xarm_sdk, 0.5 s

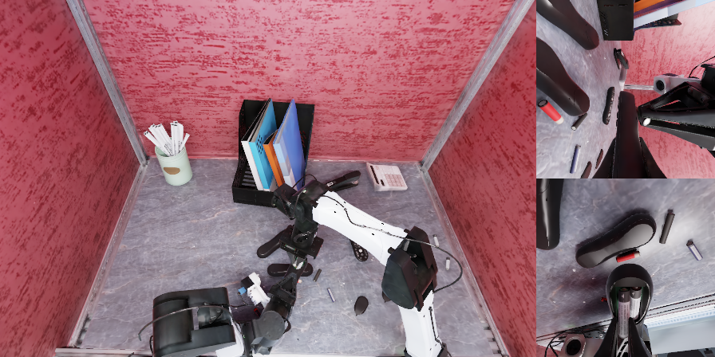R 249 -11 131, -23 10 -97, -47 -88 2, 9. L 205 2 109, 88 -46 -12, 11 -6 99, 20. Camera -111 81 910, 65 -1 -76, -1 -100 1
right.set_servo_cartesian([248.7, -10.6, 130.9, 178.8, 14.2, -28.3])
right.set_gripper_position(80)
left.set_servo_cartesian([204.9, 2.4, 108.9, 97.1, 0.2, 62.1])
left.set_gripper_position(177)

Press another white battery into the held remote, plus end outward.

right.set_servo_cartesian([252.0, -12.0, 132.9, 178.9, 14.1, -28.5])
right.set_gripper_position(0)
left.set_servo_cartesian([205.0, 2.6, 108.9, 97.2, 0.2, 62.1])
left.set_gripper_position(0)
